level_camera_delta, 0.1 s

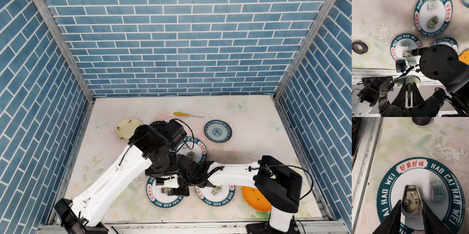R -39 861 273, -59 81 -6, -11 -1 99, 36. L -50 659 270, 6 99 8, 99 -7 10, 12. Camera 899, -1 79 62, 100 1 0

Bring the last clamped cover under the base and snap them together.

R500508498498500501495 L500500500500500500488
